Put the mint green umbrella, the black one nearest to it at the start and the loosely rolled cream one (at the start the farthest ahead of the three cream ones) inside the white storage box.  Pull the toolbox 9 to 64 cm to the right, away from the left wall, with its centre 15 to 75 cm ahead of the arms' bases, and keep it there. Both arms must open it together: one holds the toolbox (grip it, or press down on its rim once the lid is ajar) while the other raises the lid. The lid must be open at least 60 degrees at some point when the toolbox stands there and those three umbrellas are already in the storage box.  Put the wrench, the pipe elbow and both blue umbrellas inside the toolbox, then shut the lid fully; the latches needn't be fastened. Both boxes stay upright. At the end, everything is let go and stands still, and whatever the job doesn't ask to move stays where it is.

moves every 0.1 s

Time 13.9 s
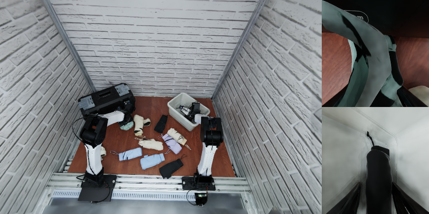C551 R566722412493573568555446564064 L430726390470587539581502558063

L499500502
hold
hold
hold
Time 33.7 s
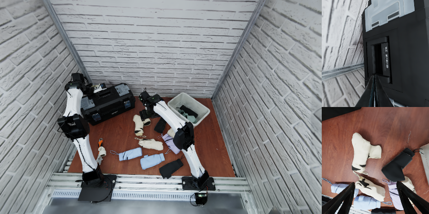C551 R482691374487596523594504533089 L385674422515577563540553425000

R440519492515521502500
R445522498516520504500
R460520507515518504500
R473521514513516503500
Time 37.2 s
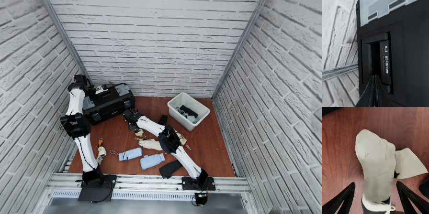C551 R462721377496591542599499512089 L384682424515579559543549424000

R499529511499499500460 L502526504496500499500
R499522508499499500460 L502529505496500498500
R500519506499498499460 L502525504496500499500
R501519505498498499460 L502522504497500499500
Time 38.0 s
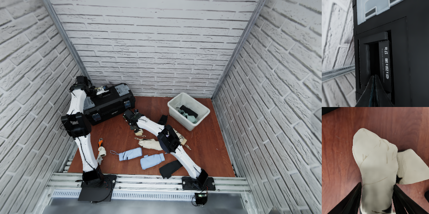C551 R461723379494590542599500514061 L385685426515579559543549424000

R502517502 L501517500496500499500
R503516500 L500516498496500499500
R504516498498500497490 L499514496496499499500
R504516497498500497490 L498512495496499499500
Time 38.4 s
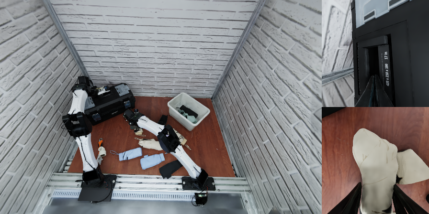C551 R460723380493590543599501514061 L386686427517579560542549424000

R505516497498500497490 L497511495496499499500
R505516497498500497490 L497511495496499500500
R505516497497501497490 L498510495496499500500
R505516496497501497490 L498510495496499500500
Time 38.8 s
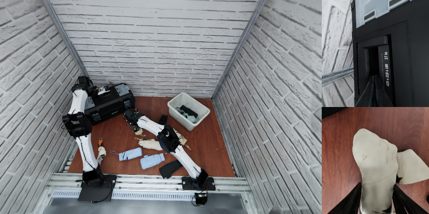C551 R460723380493590543599501514061 L386686427517578560542549424000

R505516496497501497490 L498510495496499499500
R506516496497501497490 L498510495496499499500
R506516496497501497490 L498509496496499499500
R506516496497501497490 L498509496497499499500
R505516496497501497490 L498508496497499500500
R506516496497501497490 L498508496497499500500
R506516496497501497490 L497508495496499500500
R506516495497501497490 L497508495496499500500
R506516495497501497490 L497508495496499500500
R506516495497501497490 L497508495496499500500
R506516495497501497490 L497508495496499500500
R506516495497501497490 L497508495496499500500
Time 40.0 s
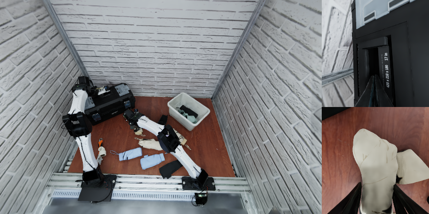C551 R460723381492590543599502514061 L387686427518578560542549424000

R504516495497501497514 L497508495496499500500
R501516494497501497514 L497508495496499500500
R501517496497501497513 L497508495496499500500
R501509498497501497500 L497508495496499500500
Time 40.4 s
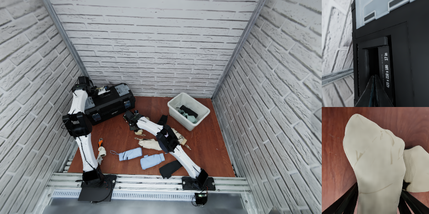C551 R460728381494590542599500514074 L387686427518578560542549424000

R501500498498500498460 L497508495496499500500
R503500496498500498460 L497508495496499500500
R505500494498500498460 L497508495496499500500
R505500494498500498460 L497508495496499500500
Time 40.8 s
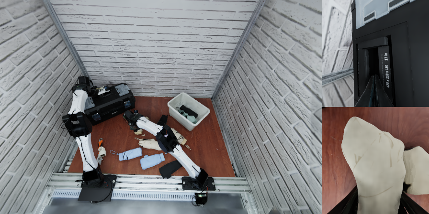C551 R459728382493590542599501514061 L387686427518578560542549424000

R505500494498500498460 L497508495496499500500
R505500494498500498460 L497508495496499500500
R505500494498500498490 L497508495496499500500
R505500494498500498490 L497508495496499500500
R505500494498500498490 L497508495496499500500
R505500494498500498490 L497508495496499500500
R505500494498500498490 L497508495496499500500
R505500494498500498490 L497508495496499500500
R505500494498500498490 L497508495496499500500
R505500494498500498490 L497508495496499500500
R505500494498500498490 L497508495496499500500
R505500494498500498490 L497508495496499500500
R505500494498500498490 L497508495496499500500
R505500494498500498490 L497508495496499500500
R505500494498500498490 L497508495496499500500
R505480492499500499490 L497508495496499500500
R505461490500500500490 L497508495496499500500
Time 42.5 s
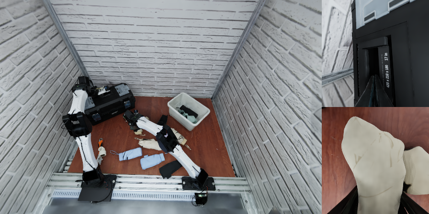C551 R459728381493590542599501514061 L387686427518578560542549424000

R506434488502500503490 L504512494493500499500
R506407487504499506490 L510516492490501497500
R521391496503495505490 L516517489490502496500
R533380508504492505490 L521518486490503495500
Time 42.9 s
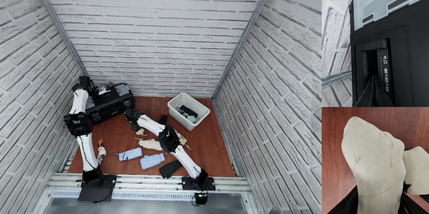C551 R464718377496593537599498517061 L389687428520579558542547422000

R549383517504488505490 L526516479489502494500
R565394524503488503490 L529513472488502493500
R574409522502486502490 L531512466485501491500
R573422518502484501490 L531512463482500490500
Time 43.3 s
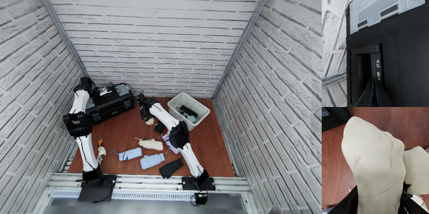C551 R485697387493594533597499524061 L391688426521579557543545422000

R569430515504482503490 L533512462480499489500
R568433513505480504490 L537511459479500488500
R568436514507480505490 L541511456477500486500
R568437517510480506490 L545510452476500485500
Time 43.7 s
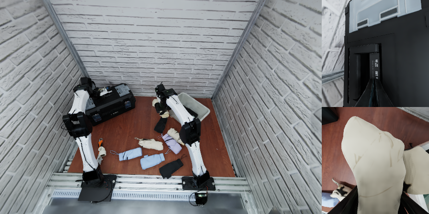C551 R510688394489595528593501536061 L393688423523581554549539422000

R568442518512480506490 L548510450475501483500
R567445517512479505490 L550510449475501482500
R565452517513478505490 L552509448475502482500
R564456518514477505490 L552508449476502481500
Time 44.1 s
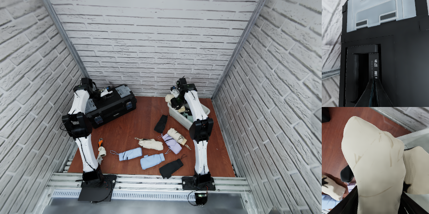C551 R538682402482594529588502547061 L396688418527583549554529421000

R559477520515476505490 L553508448478502484500
R555497520514476504490 L554508449480503486500
R534525514508479504490 L554508449482504488500
R514539513504481505490 L552508454484504490500
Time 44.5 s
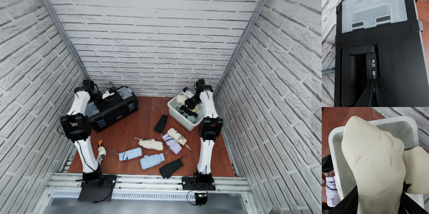C551 R560690405475593527581504559061 L403688410532584543557519420000

R497542512505486504490 L549508457486504491500
R485539512508489504490 L547508459488504493500
R485526511510493504490 L540507466488504493500
R487509517514495503490 L535508471488504494500
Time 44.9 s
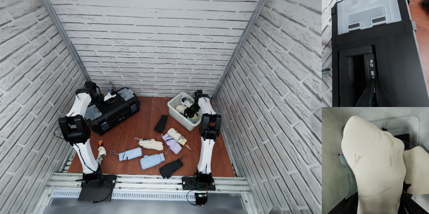C551 R561713402471594517576511564061 L408688405534584541558516420000

R500500500500500500490 L500500500500500500500
R500500500500500500490 L500500500500500500500
R501497497
R498497497 L505500500
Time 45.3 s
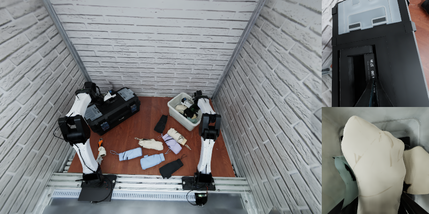C551 R561715403470594520576510565061 L408688405534584542558516420000

R497497497 L504500500
R497497497 L504500500
R497497497 L504500500
R498497497 L504500500
R498497497 L504500500
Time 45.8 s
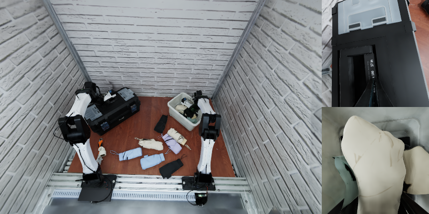C551 R561715403470594519576511565061 L408688405534584542558515420000

R499497497499500499514 L503491501
R500497497499500499514 L501481502
R501497497499500499512 L500472504
R499496500 L498463505
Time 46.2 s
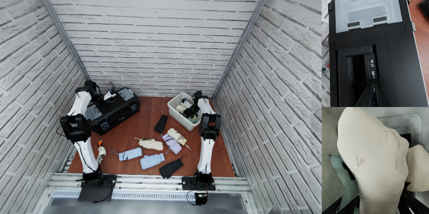C551 R561715402472594518576510564073 L407688405535587536559509420000

R498495501 L493460510507500496540
R498495501 L489456517512498490540
R498495502 L486453524517497484540
R498495502 L487457527518496480540
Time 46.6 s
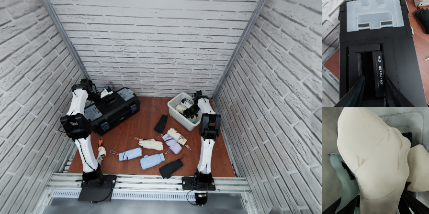C551 R561715402472594517576511564073 L404685406543583535562502421040

R498495502 L482459534521495479539
R498495503 L477458540523493479538
R498495503 L481461535521494485537
R498496503 L487464528518495492534
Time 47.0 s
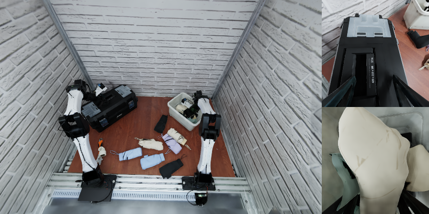C551 R561715402472594517576511564073 L400683411557571542567491426078

R498497502 L489467524518497501500
R498498502 L496464519517500502500
R499498502 L497465518517501503500
R498498502 L497465518517501504500
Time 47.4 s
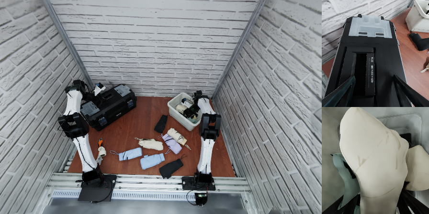C551 R561715402472594518576511564073 L399682413557569545569490428079

R499498502 L497466517517501504500
R499498502 L498469515515501504500
R499498502 L500475509512501502500
R499499502 L502479503508502501500
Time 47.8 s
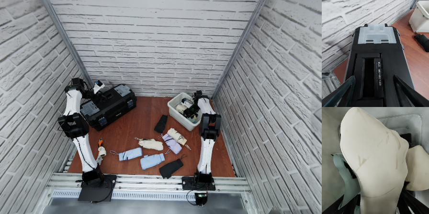C551 R561715402472594518576511564073 L397679418554566552569500427080

R499499501 L504483499505502500500
L504486496
L503489496
L503493497
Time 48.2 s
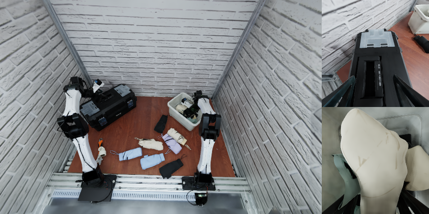C551 R561715402471594518576511564073 L398675418555563554568503427080

L502498497
L501503498
L501505498
L501504499
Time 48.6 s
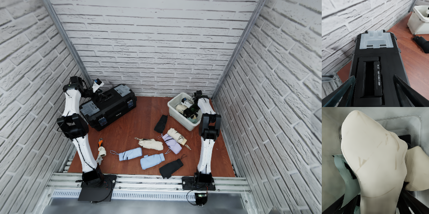C551 R561715402471594518576511564073 L398674417555563554568503427080

L500504499
L500503500
L500503500
L500502501
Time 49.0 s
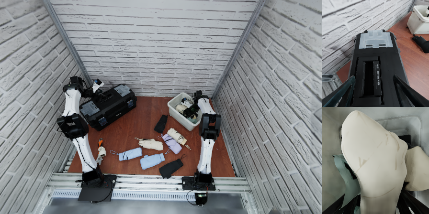C551 R561715402471594518576511564073 L398674417556563554568503426080

L500503501
L500502501
L500503501
L500503501
L500503501
R500479500 L494505509500497500500
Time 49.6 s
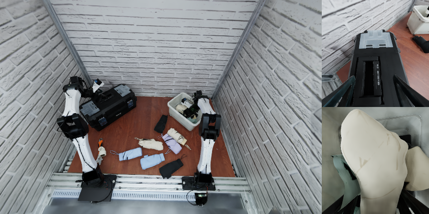C551 R561715402471594518576511564073 L398674417556563554568503426080

R500460500 L489508516502495500500
R500435501502501501500 L485510524503492501500
R501422499502503501500 L481517528502491501500
R497422492503510505500 L478522531502490501500
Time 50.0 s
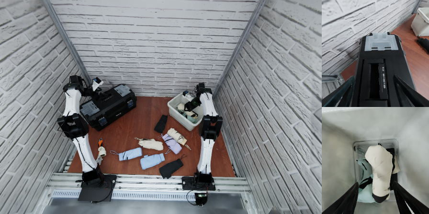C551 R560693406471592527576505565073 L396673422553561559571506430080

R493428486503516509500 L476522532502489501500
R472454475499523516500 L479522527501490501500
R453463474500527520500 L481521523501491501500
R438475477502528525500 L486522517500493501500
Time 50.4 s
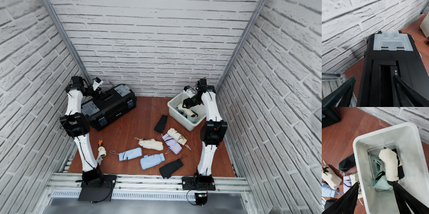C551 R550677395465588532585516550073 L392677428549560563575507435080

R434478489507529528500 L489524513498495501500
R439483499508530532500 L492529509497496500500
R444485505508530534500 L493534507495497499500
R445483509507528536472 L494536506495497499500
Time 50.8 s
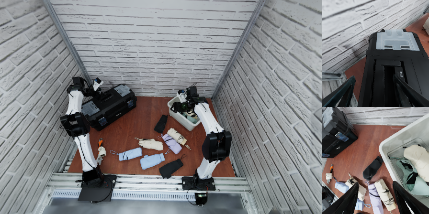C551 R529675385452577543588538529067 L392680430548560564576507436080

R445480510506525538472 L495535506495497500500
R444477510505522540485 L495531505495497500500
R445476509503519542500 L495525505496497500500
R443477509501516542500 L500524502495498499487
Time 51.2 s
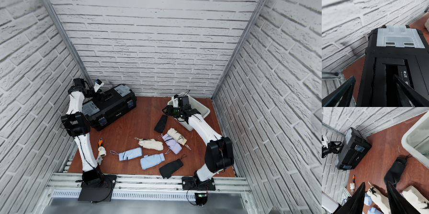C551 R510676381438559552574566513046 L391684430548561563577505436077

R442477509499513543500 L505525499493499498487
R440484515497510543500 L511526496492501497493
R440491520495508544500 L516526494492502496500
R442506532493505541500 L520525488490503495500
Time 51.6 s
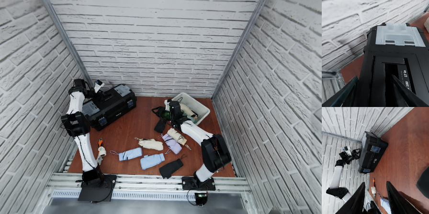C551 R491676381423536553544590503046 L392686429549562561577503436067

R446521537491503539500 L526522483490504494500
R454522538493502533500 L529519477488505494500
R460514536496501529500 L532518473487506494500
R474491529503501522500 L534518470485506494500
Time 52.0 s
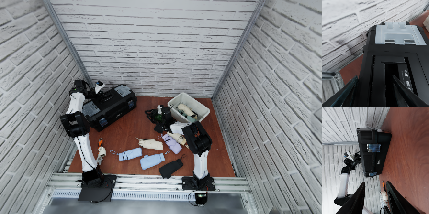C551 R477692388416524549520597487046 L393686428549562561576505435067

R486476522507502517500 L535518467483507494500
R496474515508503511500 L536519466482507494500
R499481513507503507500 L536519464482506494500
R499488513505503505500 L533520467483505494500
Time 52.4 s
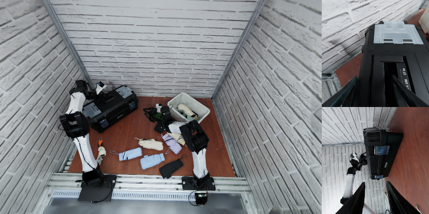C551 R474688390414515549511599490046 L397686424551564558573503432067

R500490512505503504500 L529520470484504494500
R500494511504503503500 L512516483488501497500
R502502508502503501500 L497513493492498500500
R502507506 L497513493492498500500
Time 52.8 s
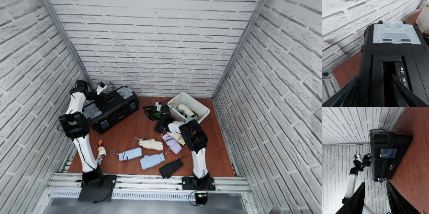C551 R474685392414510550508600494046 L398685421552565556573501431067

R502506504 L498514493492498500500
R502502503 L500516495493498500500
R502499502 L500516496493499500500
L501517496493499500500
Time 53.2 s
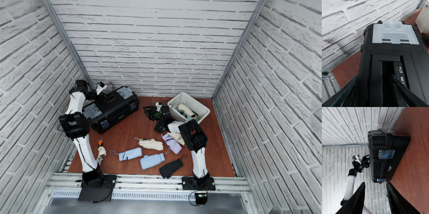C551 R474686392415510552508599493046 L398684421551566555573500432067

L501516496493499500500
L501517496494499500500
L500516496494499500500
L499516497495499500500
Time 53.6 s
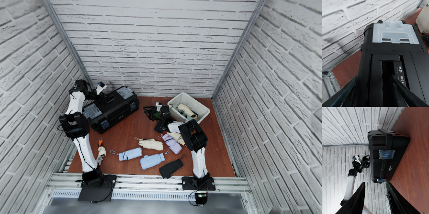C551 R474686392415510552508599493046 L398685421551566555573500432067

L499515497495499500500
L499514497496499499500
L500512497496499499500
L501511496496499498500
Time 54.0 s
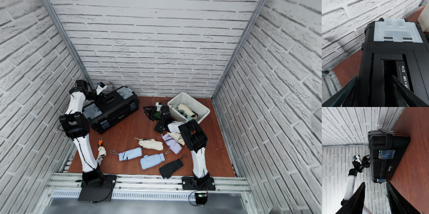C551 R474686392415510552508599493046 L397686421550567555573501432067

L502510496496499498500
L502510496496499498500
L502509495496500498500
L502508495496500498500
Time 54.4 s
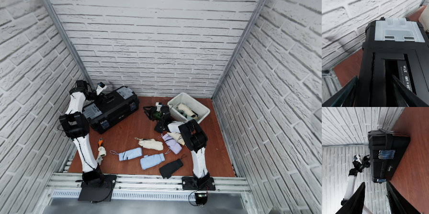C551 R474686392415510552508599493046 L397686422549567555574501433067

L503508495496500498500
L503507495496500498500
L503507495496500498500
L503507495496500498500
L503507495496500498500
L503507495496500498500
L503507495496500498500
L503507495496500498500
L503507495496500498500
L500507500497501497500
L498507506499502497500
L499507505499502497484
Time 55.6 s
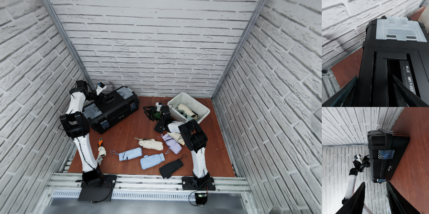C551 R474686392415511552508599493046 L396688422551567554574498433064

L501502504500502498484
L501502501501503501490
L502502500501503501493
L502502500501503501493
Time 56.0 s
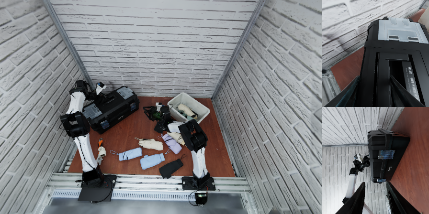C551 R474686392415511552508599493046 L396688423551567554575497434058

L502502500501503501493
L502502500501503500490
L502502500501503501490
L502502500501503501504
L502502500501503500500
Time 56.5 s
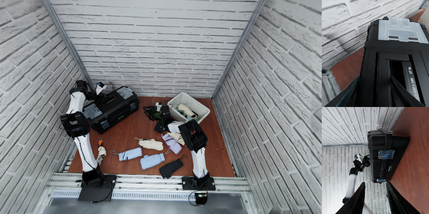C551 R474686392415511552508599493046 L396688423551567555575497434058

L502502500501503500490
L502502500501503501490
L502502500501503500504
L502502500501503500500
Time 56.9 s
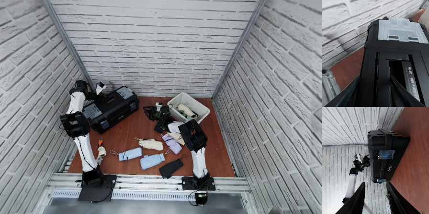C551 R474686392415511552508599493046 L396688423551567554575497434058

L502502500501503500500
L502502500501503501490
L502502500501503501490
L502502500501503500504
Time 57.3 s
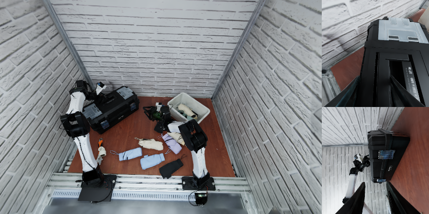C551 R474686392415511552508599493046 L396688423551567554575497434058

L502502500501503500500
L502503500499500499500
L501504500497497498500
L502505500496495497500
L504505499495494497500
L505505499495491497500
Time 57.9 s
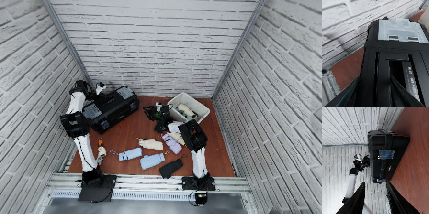C551 R474686392415511552508599493046 L396688423551567555575497434058

L506505498495488497500
L508505498495485497500
L509505499496483497500
L509505500496481497500
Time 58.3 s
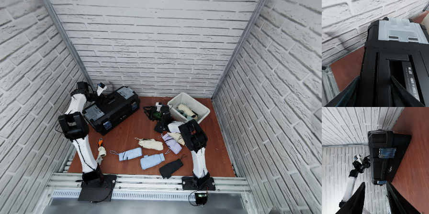C551 R474686392415511552508599493046 L398688421547566559580497440058

L509505500496479497500
L508505501496478497500
L508505501496476498500
L507505500496475498500
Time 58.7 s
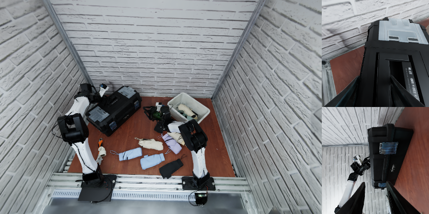C551 R474686392415511552508599493046 L403688419540566564586497450059

L506504500496473498500
L504504499497473498500
L502504498497472498500
L501504497497471498500
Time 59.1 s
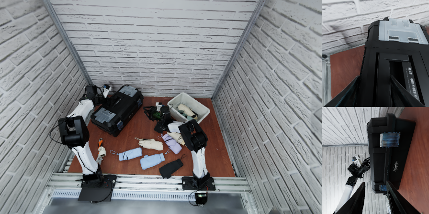C551 R474686392415511552508599493046 L408688417530566569593497462059

L500503497497471498500
L498503496497470498490
L497503495498470498490
L496503493498469498504
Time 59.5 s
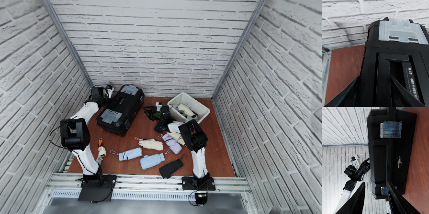C551 R474686392415511552508599493046 L414688416520566572597497477059

L495503492498469498500
L495502492498469498500
L494502491499469498490
L489502492499473498490
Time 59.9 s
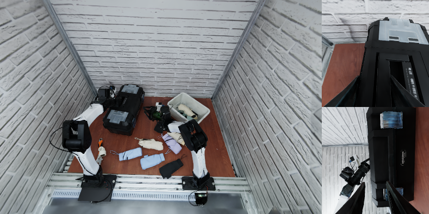C551 R474686392415511552508599493046 L419688415508566575600497492059

L484502493499478498504
L481503494499484499500
L480503495498488501500
L480503495498488501490
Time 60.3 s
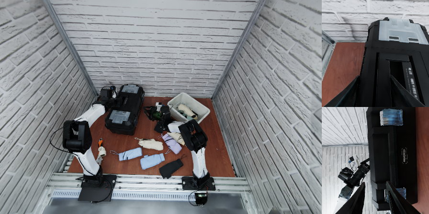C551 R474686392415511552508599493046 L420688414506566575600497496059

L480503495498488501490
L480503495498488501504
L480503495498488501500
L480503495498488501500
